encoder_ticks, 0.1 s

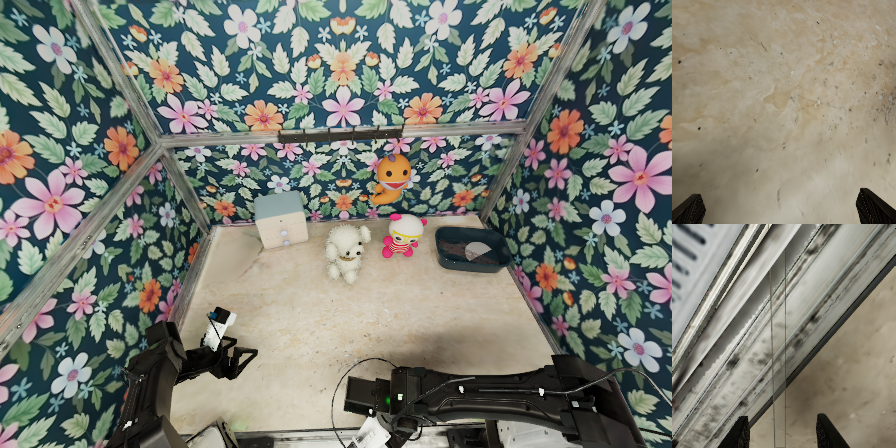R joints 79 86 53 -53 -5 -49, 41 -50 55, -7 9 -99, 80 60 -1, 40. L joints 33 67 35 -52 49 53, 214 295 91, 45 -60 -66, -48 -79 38, 91. Camera -47 37 824, 69 0 -73, -3 -100 -3
2943,3031,2655,1446,1996,1496,40,2422,2812,2442,1454,2606,2652,91

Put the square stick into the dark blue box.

2944,3022,2653,1452,1982,1492,40,2422,2812,2442,1454,2606,2652,92
